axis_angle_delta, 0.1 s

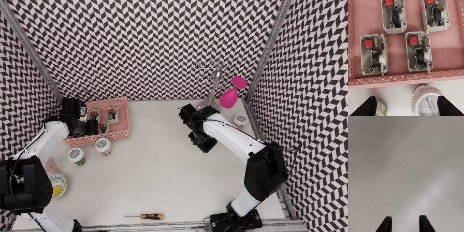R 274 -224 154, 15 -22 -96, -84 -54 -1, 33. L 436 284 148, 51 0 -86, 0 -100 0, 69. Camera -147 -36 874, 64 -9 -76, -14 -99 0

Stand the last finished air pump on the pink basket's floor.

right position: 0.0 0.0 0.0; gripper: 3.3
left position: 1.7 -0.2 0.5; rotation: -0.02 -0.94 -0.35 7.3; gripper: 6.9
